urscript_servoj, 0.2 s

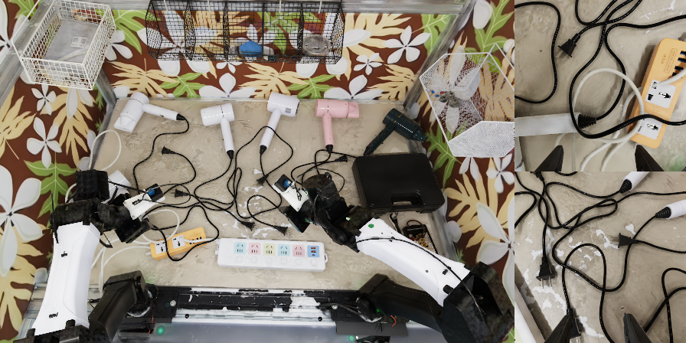R joints 38 65 36 -15 -5 -13, 243 -88 121, 49 52 -70, 78 -62 9, 44. L joints 13 52 44 -62 17 63, 193 299 131, 36 -21 -91, -78 -61 -17, 61. Camera -119 -17 898, 52 2 -86, 2 -100 -1
servoj([0.6662, 1.1269, 0.6220, -0.2592, -0.0870, -0.2271]) # right
rq_move(138) # right
servoj([0.2287, 0.9076, 0.7635, -1.0891, 0.3002, 1.1065]) # left
rq_move(93) # left

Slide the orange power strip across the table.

servoj([0.7511, 1.2594, 0.6935, -0.2780, -0.1565, -0.2574]) # right
rq_move(142) # right
servoj([0.1436, 0.9490, 0.8335, -1.3012, 0.1800, 1.2146]) # left
rq_move(92) # left
